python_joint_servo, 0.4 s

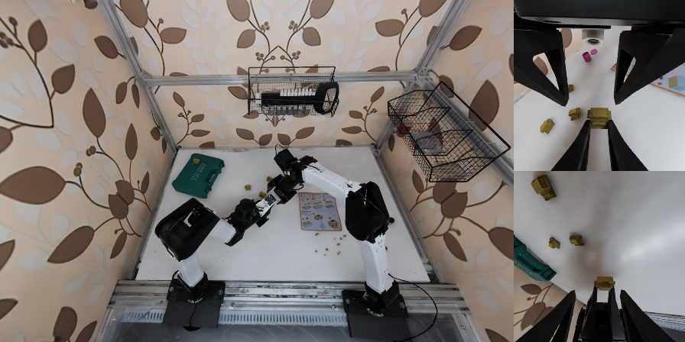R joints 37 125 106 -54 -19 82, 358 38 104, 2 43 -90, -67 -67 -34, 60. L joints -36 100 26 46 0 22, 332 63 74, 72 -53 -44, -68 -66 -32, 24. Camera -135 51 881, 63 7 -78, 7 -100 -4
right.servo_j([0.649, 2.177, 1.842, -0.934, -0.324, 1.439])
right.gripper.move(0.060)
left.servo_j([-0.636, 1.743, 0.462, 0.806, -0.002, 0.381])
left.gripper.move(0.024)

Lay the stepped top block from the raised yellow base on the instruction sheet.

right.servo_j([0.664, 2.194, 1.801, -0.887, -0.317, 1.456])
left.servo_j([-0.633, 1.731, 0.469, 0.799, 0.000, 0.379])
left.gripper.move(0.000)
